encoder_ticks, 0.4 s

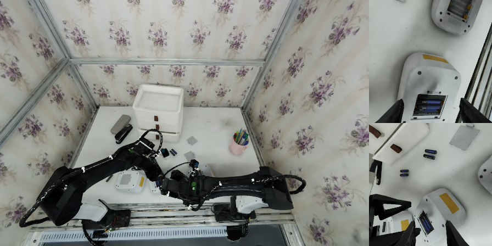R joints 79 82 50 -35 39 107, 153 -22 133, 69 22 -69, -34 -75 -58, 35. L joints -38 82 47 -35 29 17, 185 58 90, -5 -56 -82, -85 -40 33, 64. Camera -145 -16 882, 64 -7 -77, -6 -100 3
2944,2977,2621,1650,2488,3261,35,1621,2982,2585,1654,2382,2244,64

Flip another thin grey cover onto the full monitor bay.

2624,3242,3113,1181,2356,3275,36,1758,2991,2508,2032,2729,1848,70
